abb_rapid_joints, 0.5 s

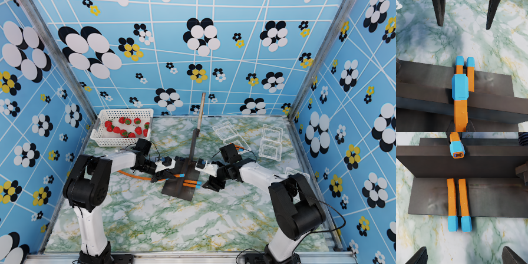R joints 24 98 55 -20 -31 -45, 312 -74 74, 14 63 -77, 97 -24 -1, 68. L joints -14 117 68 -28 59 75, 334 74 63, -11 -86 -51, -99 12 1, 11. Camera -91 -39 909, 62 0 -78, 0 -100 -1
T_ROB_R: MoveAbsJ [24.2,98.4,55.4,-19.8,-31.3,-44.6], vmax, fine, tool0;
T_ROB_R: g_MoveTo 68.2;
T_ROB_L: MoveAbsJ [-13.9,117.0,68.0,-28.2,59.0,75.3], vmax, fine, tool0;
T_ROB_L: g_MoveTo 10.6;

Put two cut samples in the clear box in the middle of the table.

T_ROB_R: MoveAbsJ [24.9,97.1,55.6,-22.9,-31.0,-46.4], vmax, fine, tool0;
T_ROB_R: g_MoveTo 69.0;
T_ROB_L: g_MoveTo 5.7;
